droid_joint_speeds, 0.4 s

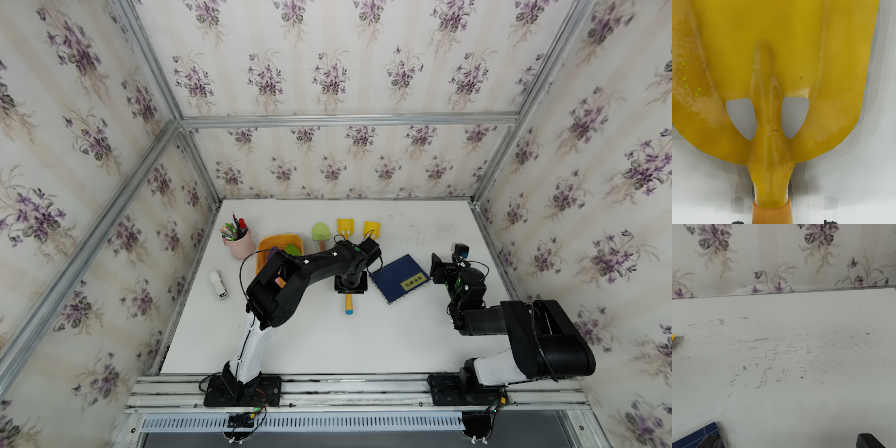R joints 1 85 13 59 2 3, 362 -300 122, 97 -2 -22, -3 -100 -5, 59. L joints -47 123 90 -52 -3 -45, 295 6 24, 9 -1 -100, -2 -100 1, 33. Camera -129 47 877, 64 0 -76, 0 -100 -1

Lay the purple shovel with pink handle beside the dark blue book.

[0.00, 0.00, 0.00, 0.00, 0.00, 0.00, 0.33, 0.00, -0.12, 0.23, -0.35, -0.01, -0.01, 0.63]
